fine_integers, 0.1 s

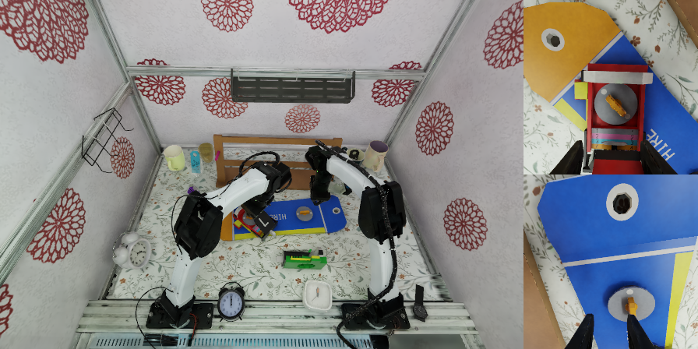R 394 -166 87, 0 -2 -100, -100 7 0, 31. L 331 83 114, 18 24 -95, 78 -63 -1, 52. Camera -140 60 876, 64 -1 -77, 0 -100 1
39358,-16564,8656,21398,-22851,250,3075,33081,8299,11420,-26842,-12772,-4002,5167

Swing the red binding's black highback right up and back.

39365,-16561,8664,21405,-22859,258,3170,33877,8882,11652,-28208,-13120,-1040,5197
